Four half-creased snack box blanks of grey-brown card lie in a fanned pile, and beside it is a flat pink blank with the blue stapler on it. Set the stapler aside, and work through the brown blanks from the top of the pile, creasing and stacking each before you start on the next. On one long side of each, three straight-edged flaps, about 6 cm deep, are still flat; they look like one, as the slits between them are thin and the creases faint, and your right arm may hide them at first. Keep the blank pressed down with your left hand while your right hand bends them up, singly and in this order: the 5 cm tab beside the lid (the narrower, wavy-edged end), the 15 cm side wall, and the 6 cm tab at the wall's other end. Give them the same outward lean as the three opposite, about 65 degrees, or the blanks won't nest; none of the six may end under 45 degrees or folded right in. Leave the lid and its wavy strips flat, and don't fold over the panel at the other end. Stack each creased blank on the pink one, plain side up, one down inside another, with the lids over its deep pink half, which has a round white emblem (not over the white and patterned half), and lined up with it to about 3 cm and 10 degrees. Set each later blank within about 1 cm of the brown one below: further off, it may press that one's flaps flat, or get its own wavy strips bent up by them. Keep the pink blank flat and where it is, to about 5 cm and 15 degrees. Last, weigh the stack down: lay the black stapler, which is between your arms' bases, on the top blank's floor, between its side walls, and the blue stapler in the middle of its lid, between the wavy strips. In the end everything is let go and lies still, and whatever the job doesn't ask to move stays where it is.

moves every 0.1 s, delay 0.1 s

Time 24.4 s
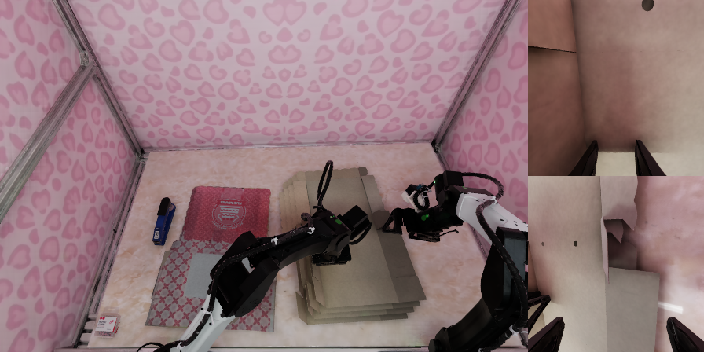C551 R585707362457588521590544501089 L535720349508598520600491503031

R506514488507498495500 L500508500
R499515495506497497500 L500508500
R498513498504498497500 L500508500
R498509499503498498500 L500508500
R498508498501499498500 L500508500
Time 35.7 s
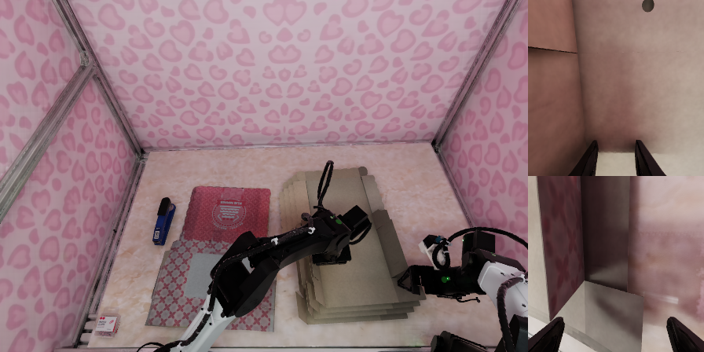C551 R588714326460588525592540504089 L535720349508598520600491503031

R497511494 L500508499
R497511494497500500500 L500508499
R496512492496500501500 L500508499
R497509493496500501500 L500508499
R498506495 L500508499
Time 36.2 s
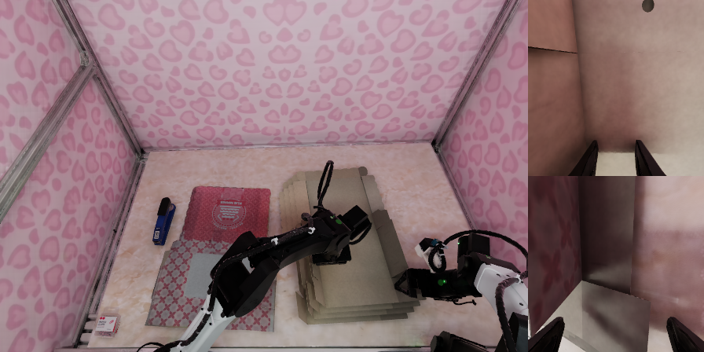C551 R587717325460589523591540504089 L535720349508598520600491503031

R499504496 L500508499
R499504496 L500508499
R499504496 L500508499
R499504496 L500508499
R499504496 L500508499
R499503497 L500508499
R500501498 L500508499
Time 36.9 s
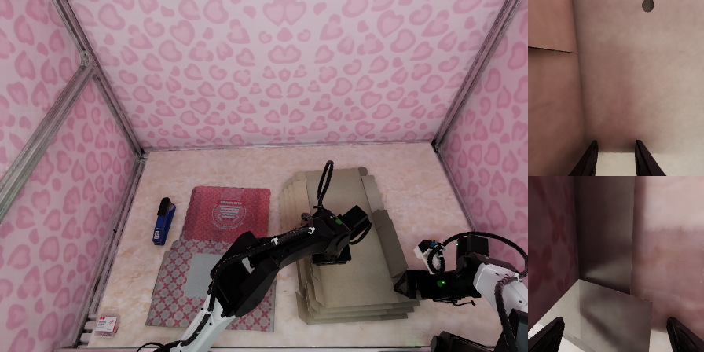C551 R586718324459589522591541503089 L535720349508598520600491503031

L500508499
L500508499
R495498500 L500508499
R490495499 L500508499
R486495499 L500508499
R486496499 L500508499
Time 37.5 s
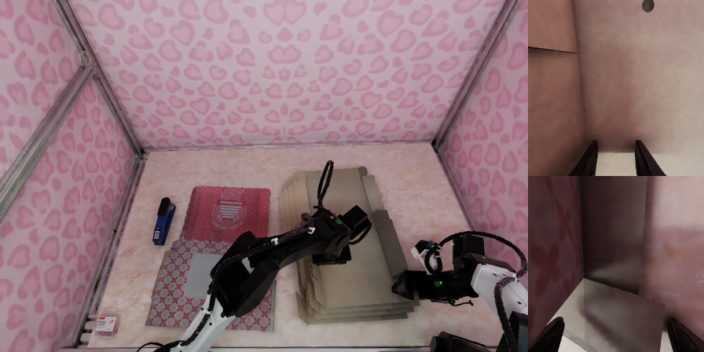C551 R585718324459589520591541505089 L535720349508598520600491503031

R489496499 L500508499
R493495501 L500508499
R497489502501503501500 L500508499
R499484502501502502500 L500508499
R495476502501502504500 L500508499
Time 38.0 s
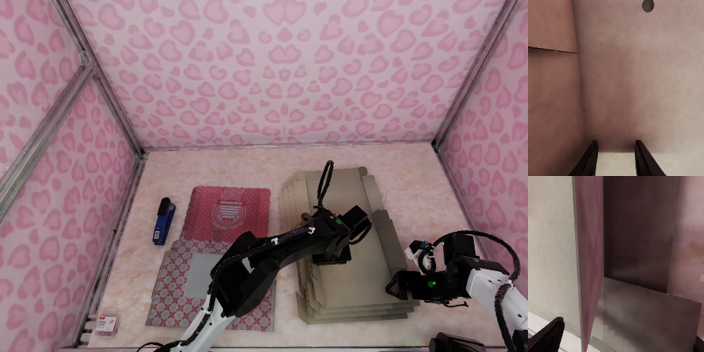C551 R580717323459589520591541504089 L535720349508598520600491503031

R491469504501501505500 L500508499
R485465505502501507500 L500508499
R480465504502501508500 L500508499
R473468502501501509500 L500508499
R469470501500501509500 L500508499
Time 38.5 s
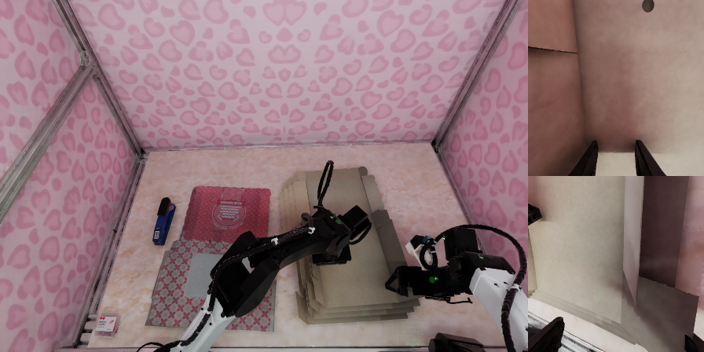C551 R578710323458588521591542503089 L535720349508598520600491503031

R474476501500501508500 L500508499
R483480503501503506500 L500508499
R491484505501503505500 L500508499
R494486506502502504500 L500508499
R495487506503501504500 L500508499
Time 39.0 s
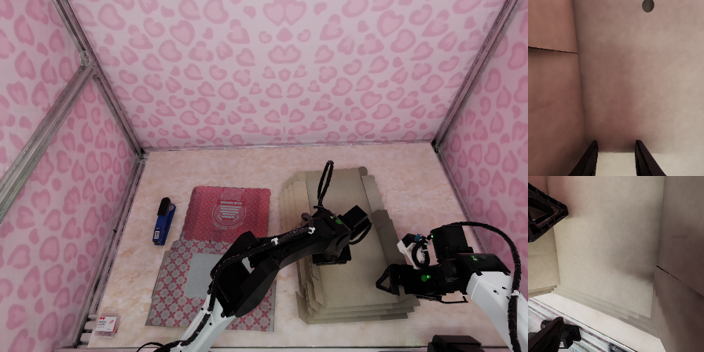C551 R571705322454587519588547503089 L535720349508598520600491503031

R495487506503501504500 L500508499
R495487506503500504500 L500508499
R495488506504500503500 L500508499
R496489506504500503500 L500508499
R497492504503500502500 L500508499
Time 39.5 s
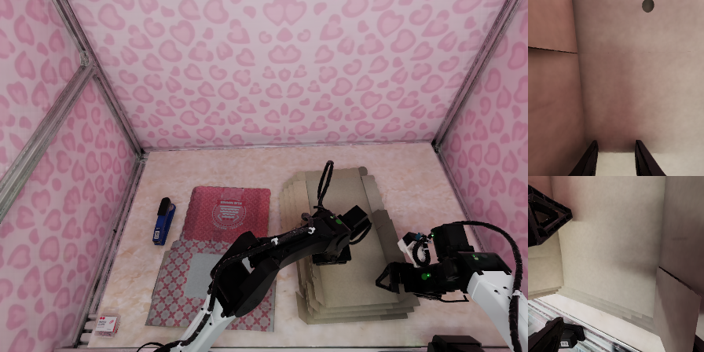C551 R570703322453586520588548502089 L535720349508598520600491503031

R498495503 L500508499
R499498502 L500508499
L500508499
L501508499
L500508499
R516500499 L500503499
R531499498 L501499499
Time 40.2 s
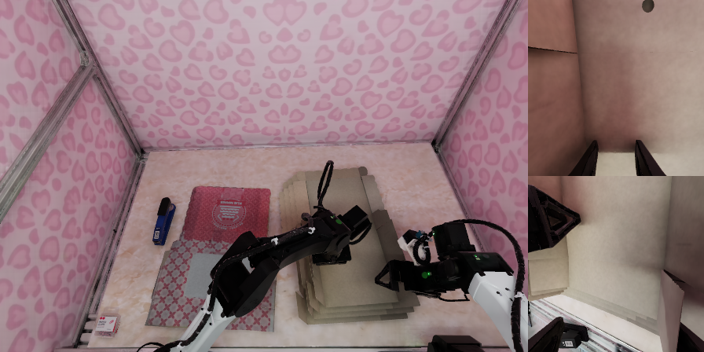C551 R570701323451584521587550503089 L535720349508598520600491503031

R528499497
R522498497500495500500 L500497499
R518498498499492500500 L500495499
R516499514499494500493 L500494499
R510499527500495499493 L501492499
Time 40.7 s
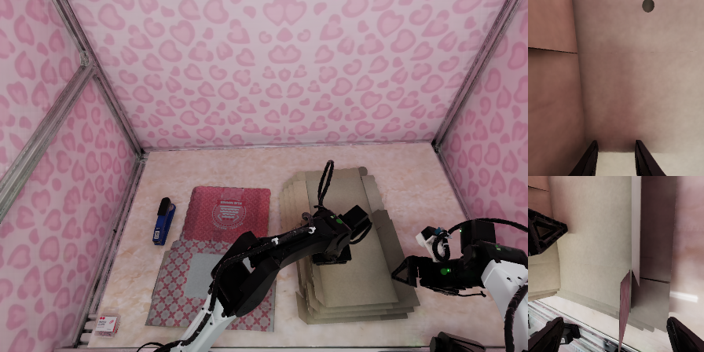C551 R581700326452584524587549499088 L535720349507598520600492503031

R502502529500495499500 L500491499
R503502535501497498493 L502478499
R505502539500499498493 L503464499
R506503537 L504459499
R506504535500501497493 L505452499
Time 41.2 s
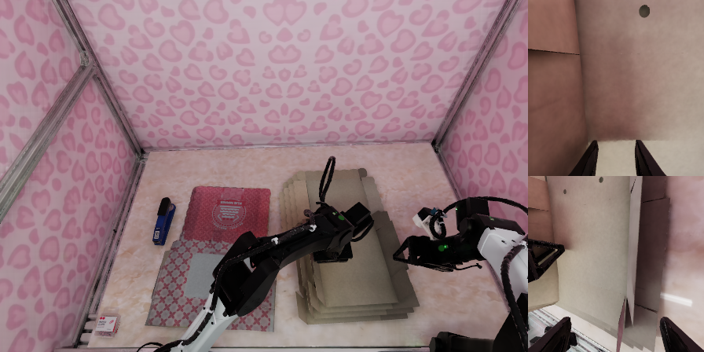C551 R582699338451585521587549504077 L535717349506598519600493503031

R506504532499501496493 L503449497
R507504534499501496500 L503445497
R507505525499501496500 L499458495
R508507526498502496493 L487466501499499497500
R508507527498501495493 L477472507498499493500
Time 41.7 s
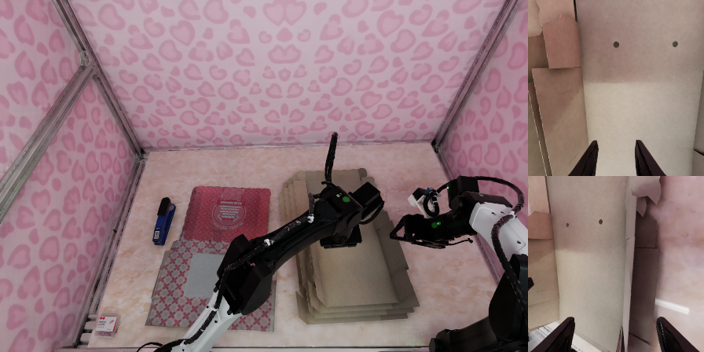C551 R583699354451584522587549505069 L539700352509597521599490503031

R509507532498501495500 L475467513500499488500
R508508523498501495500 L486456516503500485500
R504512510498501496487 L496448516506502480507
R500515500497501496487 L502453512506503480507
R498517497497501497494 L502461507505504481500
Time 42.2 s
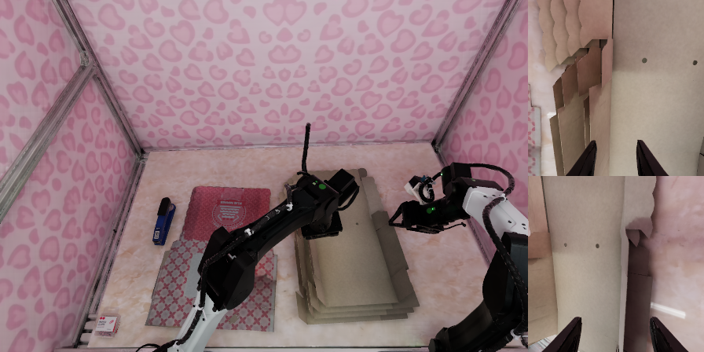C551 R584699364453585523588548505055 L528697357512597519599486509036

R499519496496501497500 L503463508505504482500
R500521493496502497500 L503463509506503484500
R501522493495502497486 L507465505506503483506
R501523492495501497486 L510467502506503483506
R501522493496501497492 L511468500506503482500
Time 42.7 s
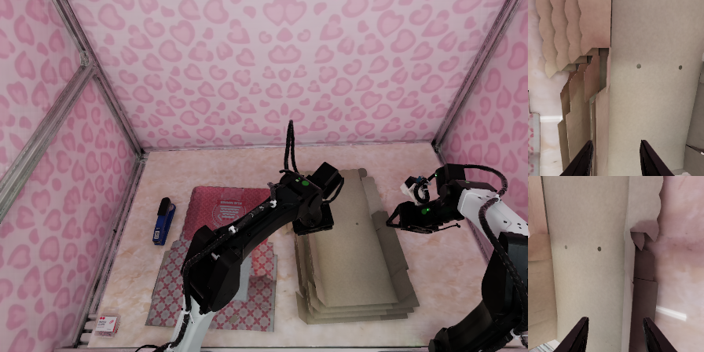C551 R581701364453585524588548506042 L525694360523595519596475509041

R501523493496501497500 L512467502507503481500
R500524492496501497500 L512466503507503481500
R502521493496501496500 L512466503507502483500
R503518493496501496500 L513465504507503486500
R504516494496501496500 L513466502507503488500
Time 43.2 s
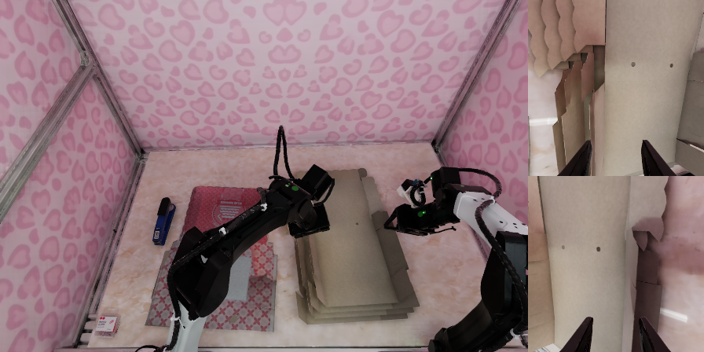C551 R580703364453585524588547506038 L525695359533592520593465509043

R505516493496501497500 L511467502506502490500
R505516492495501497500 L509468501506502491500
R505516492495501497500 L508472500505502492500
R504513492496501497500 L506480500504502494500
R503508495497501498500 L504491500502501497500
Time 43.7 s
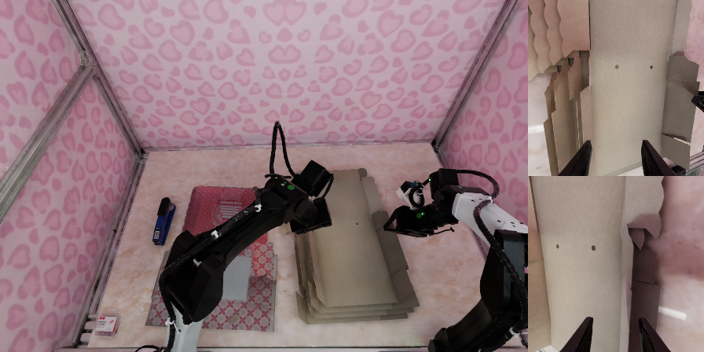C551 R580706363454586522589546504038 L527687360540588524590457506043

R502503498 L502500500
L501504500
L500504500
L500504501
L500504501
L500504500
L500504500
L500504500
L499503501
L499504501
L500503500
L500504500
L500503500
L499503501
L500503500
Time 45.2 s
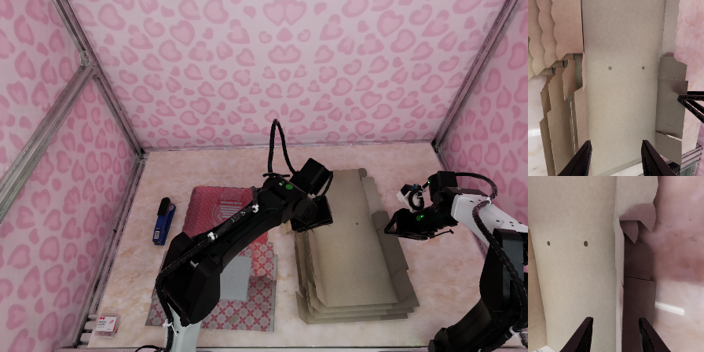C551 R581707362456587521589545503038 L528686360542587525589455505043

hold
hold
hold
hold
R501500501500500500461 L498501500
R503500501500500500461 L496502500501500499500
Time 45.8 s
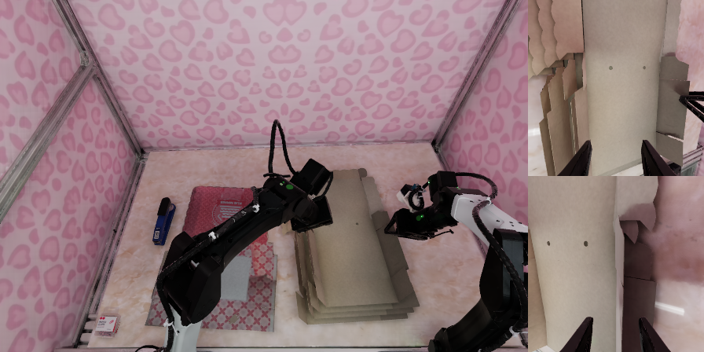C551 R581707362456587521589545503038 L528686360542587524589456505043

R502498501501500500485 L493505500
R501495501 L491504500
R503489501 L492499503503500497500
R505483501 L495495504504500496500
R512482501 L500493502504500496500
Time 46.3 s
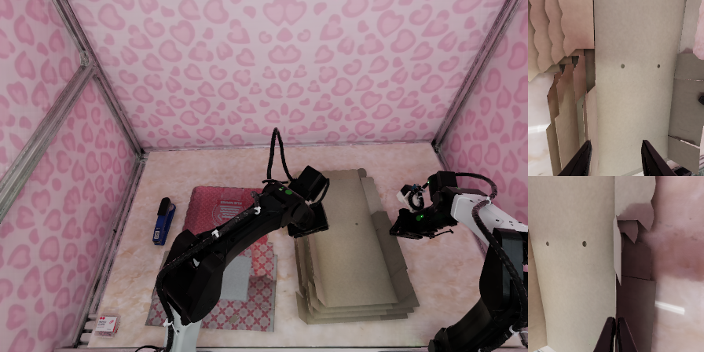C551 R581707362456587520589545502001 L525694359539589522591458506043

R518483501 L504491502504501496500
R521490500 L507491503505501495500
R520497499 L509494503505500495500
R511503499501497501499 L512503503504500496500
R504506500501497501499 L515507504504500496500
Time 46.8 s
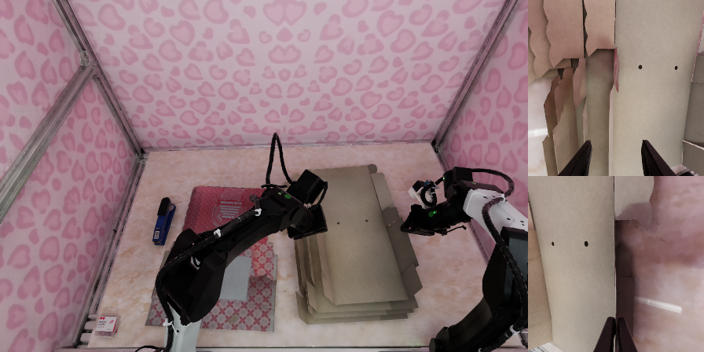C551 R589704363457588522590544500001 L526697360541588524590457505043

R499503500501497501499 L514507503503500497500
R498501501501497501499 L512513501
R498500500501497501499 L509514500
R498500500502497501499 L507513499
R498498500502497501499 L507511499500498500500
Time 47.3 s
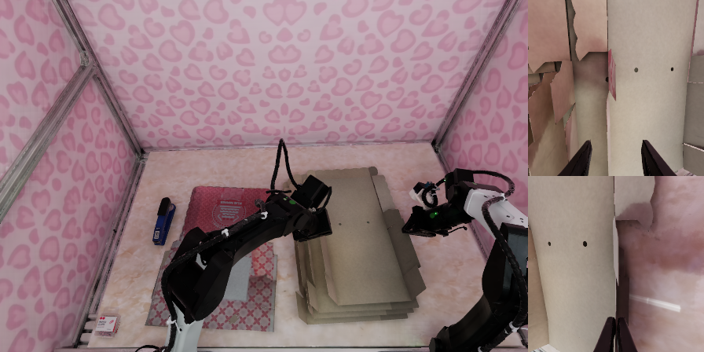C551 R590706363457588520590544501001 L530701361543586526589454503043

R498498500502498501499 L506508500
R498498500 L505507499499498500500
R498498500 L503507498
R499498500 L502507497498499500500
L502507497
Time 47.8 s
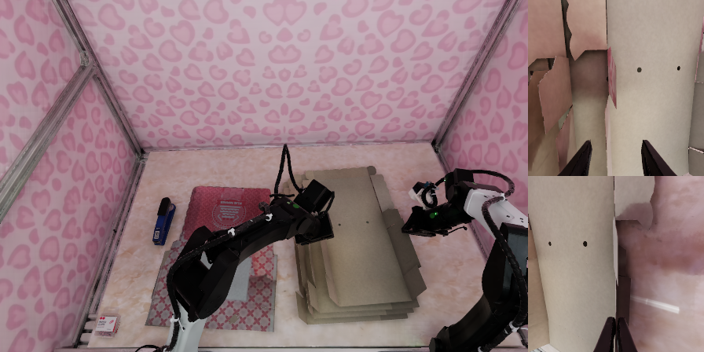C551 R589706363456587521590544503001 L531704360543587525589455503043

L502506497
L501503498
L501502498
L501501498
L501501498
L501501498
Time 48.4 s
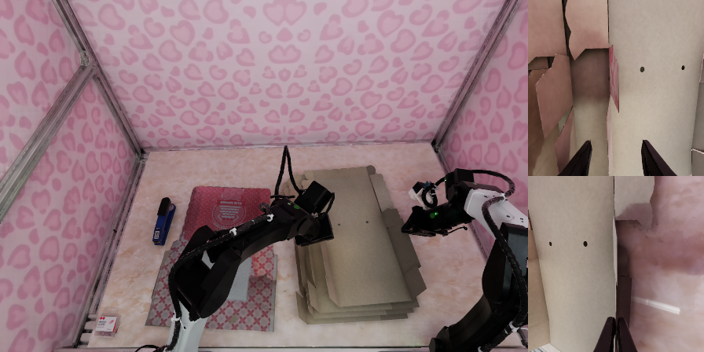C551 R589706363455587521589545503001 L531706360542587524590456504043

hold
hold
hold
hold
L497501500500500501460
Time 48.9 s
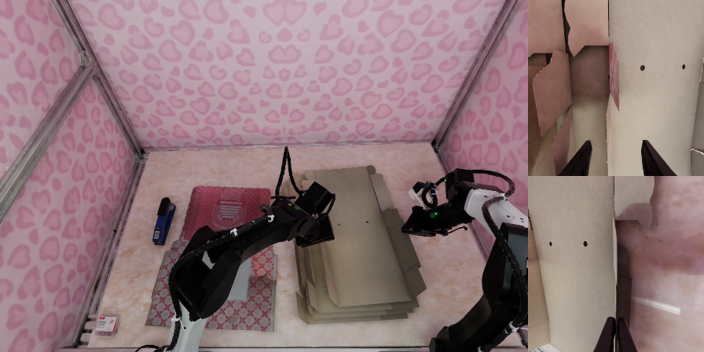C551 R589706363455587521589545503001 L531706360542587524589455505043

L495502500500500501460
L492503499500500501479
L493502500
L496500499
L498499499
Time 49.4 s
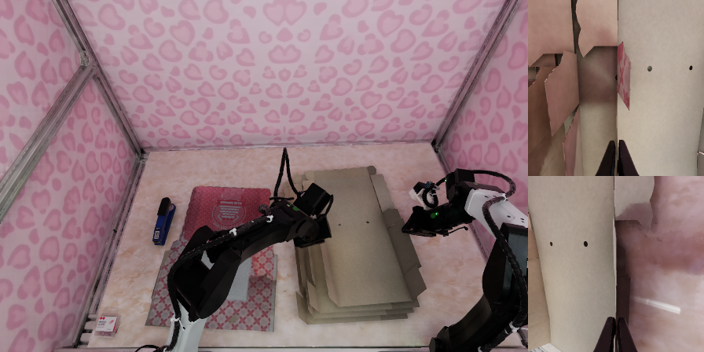C551 R590706363455587521589545503001 L530707360541588525590457505001

L498499499
L498499499
L498499499
L498499499
L498499499
L498499499
R499484490495499502499 L491483492496500503499
R497467479490500503499 L485467484492499506499
R499448485494499502499 L489447486494500505499
R503438493499499500499 L495430492498500501499
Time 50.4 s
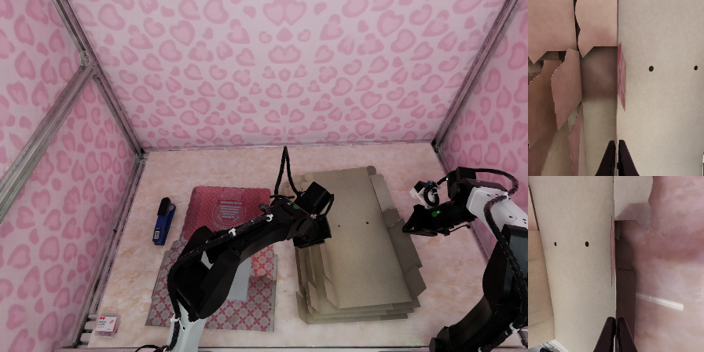C551 R589703362454587519588547501001 L529707358539589522591459506001

R491444502505499497499 L483429497501501497499
R476453507508499496499 L470434497502501495499
R462471506507501496499 L457452493501502495499
R457482508507501497499 L453467492499502494499
R458490507506502498499 L455482491498503494499
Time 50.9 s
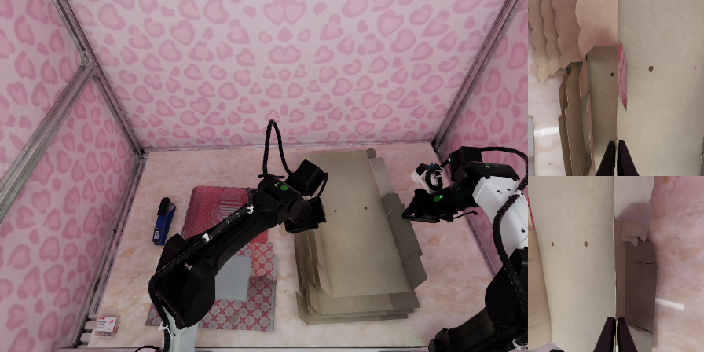C551 R581683361456587523589545502001 L521685359539588526591459503001

R460496505505503498499 L458491489497504495499
R461497506505503497499 L459493489496504495499
R461496506506503497499 L459491489497504495499
R474495509507503497499 L472488490497503495499
R474496508506503497499 L471489488497503495499
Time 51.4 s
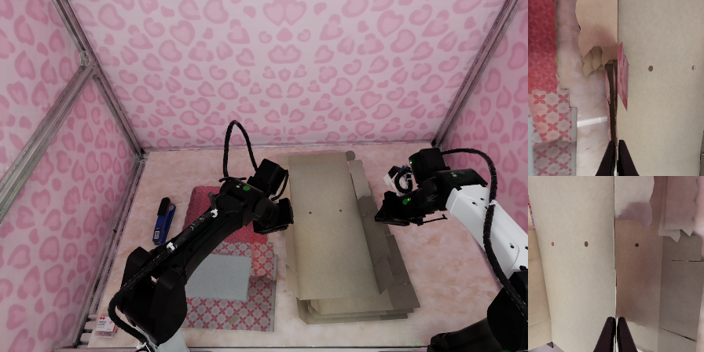C551 R563682359456587523589545500001 L503685358540588523591458502001

R470495507506503497499 L468491487496503496499
R461496505505503498499 L460493484495503496499
R472496507506503498499 L470491486496502496499
R472496507506503498499 L470492485496502496499
R469496506506503498499 L468493485496502496499
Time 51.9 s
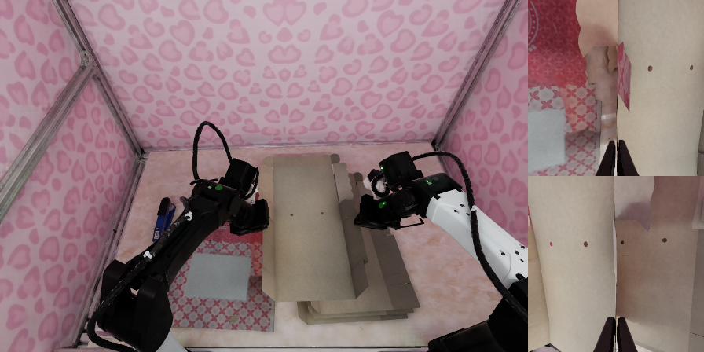C551 R550682356457587523589545498001 L490684356541588522590457501001

R461496504506503498499 L460494483495503496499
R471497508506503498499 L470493485496502496499
R470497509506502498499 L470494485496502496499
R466498509505502497499 L467496485495501497499
R458499507505502497499 L459496484495501497499
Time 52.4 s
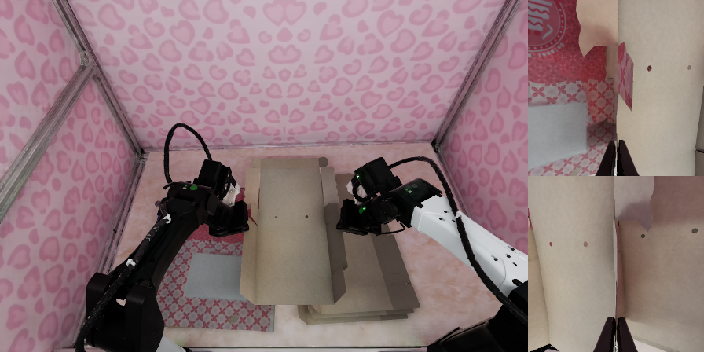C551 R539682353457587524589546496001 L478683355544588520590456499001

R468496510506502497499 L470495485496501497499
R468495509506502498499 L470495485496501497499
R465494508506502497499 L467495486496501497499
R457495507506502497499 L459495485496501497499
R454497506505502497499 L456494485497501498499
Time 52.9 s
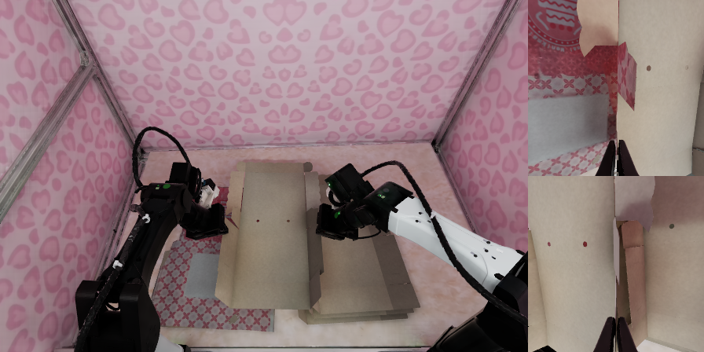C551 R523683350458588523589545494001 L463683353545587518589454498001

R454498505505503497499 L457494485497501498499
R455498504505503496499 L458493487497502497499
R456497505505504497499 L459492491499503497499
R457497506505504497499 L460491494500503497499
R457497505505504497499 L461491495500503497499
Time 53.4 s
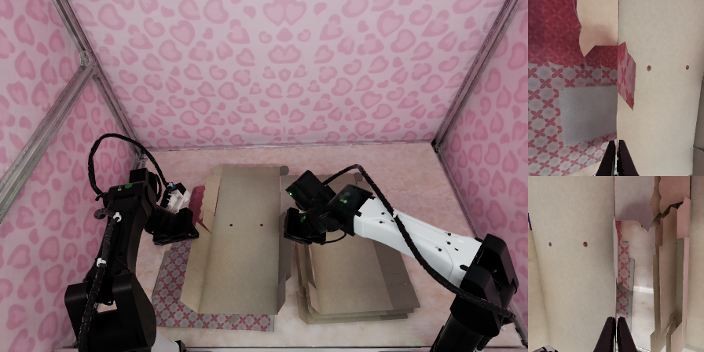C551 R504682348457587522589545493001 L443684350545588517589454499001

R469499505505503496499 L474491496500503497499
R470504506506503498499 L475496500503503498499
R467507506506503499499 L474500504505503499499
R459508507507503501499 L467503507507502500499
R465519510507502502499 L473514512508502501499
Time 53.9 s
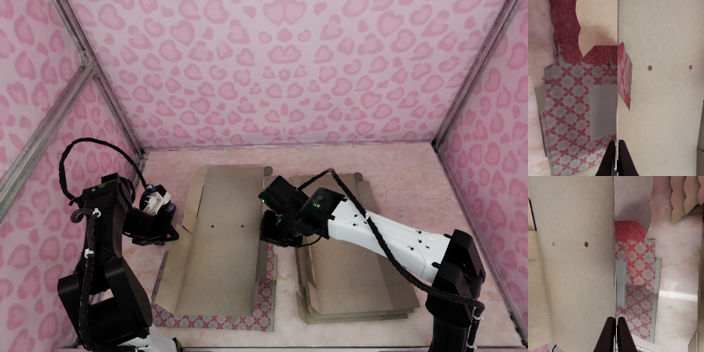C551 R490683347457587524588546492001 L430686350545588517589455496001

R474527511507502504499 L482523516510502502499
R484523510506501503499 L492519515509502501499
R488532507504501502499 L496525511507501500499
R489533507504501501499 L497525510507501500499
R491533505503501500499 L498522508506501499499
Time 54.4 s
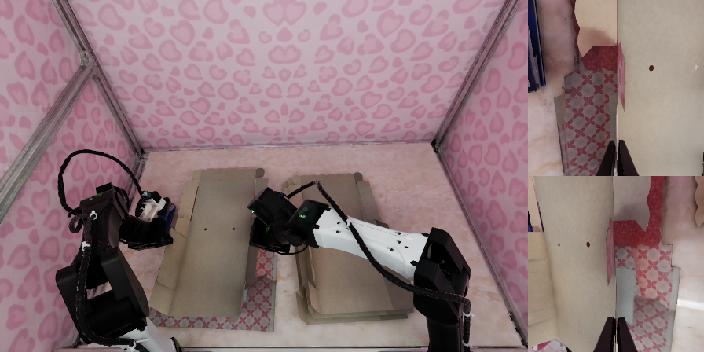C551 R485691348455585528587549493001 L425696352543588520590457494001

R494531504502501499499 L500517505504501498499
R496528503502501498499 L501512503503501498499
R498527502501501497499 L502509500502501497499
R499526501500501496499 L503508499501501497499
R500525501500501496499 L503506498500501497499
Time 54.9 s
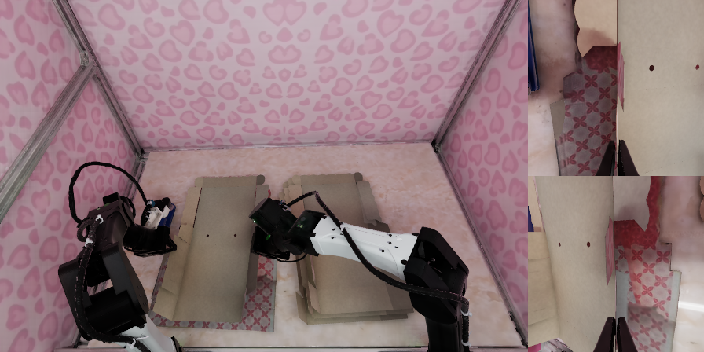C551 R485699348455585528587549493001 L425704352543588520590457494001

R501524501500501495499 L503505498500501496499
R501524501500501495499 L503504497500501496499
R502523501500501495499 L504504497500501496499
R502524501500501495499 L504504496500501496499
R503523501501501495499 L504503496500501496499
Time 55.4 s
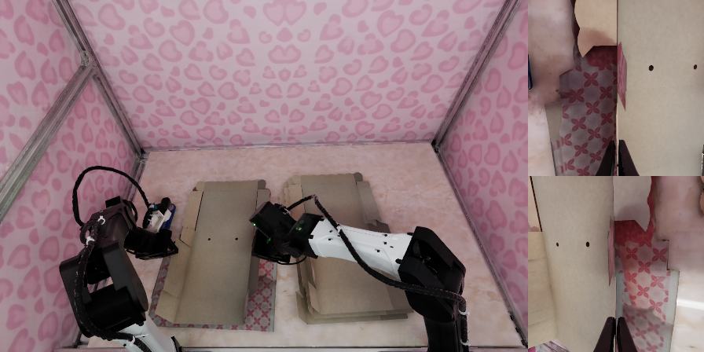C551 R485702347456586527588548492001 L425707351544588519590456494001

R502520502501501495499 L503500498500501496499
R501517503501501495499 L503498498500501497499
R501515503502500496499 L503497499501501497499
R501514503502500496499 L503496499501501497499
R501514503502500496499 L503496499501501497499
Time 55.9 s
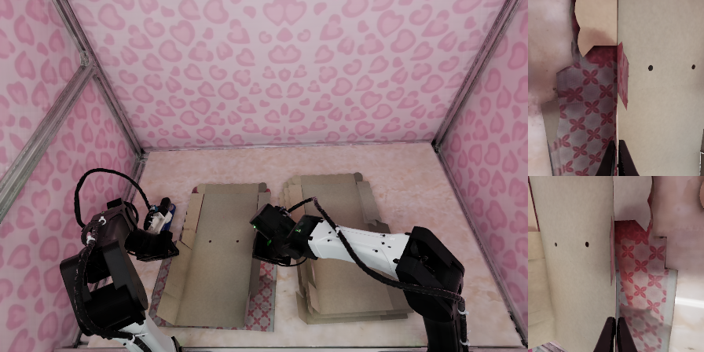C551 R486705346456586525588547492001 L426709350544588518589456495001

R500512503502500496499 L503496499501501497499
R501508503502501497499 L503497499501501497499
R501502503 L503497499
R500498503 L502497500
R500497503 L502498500
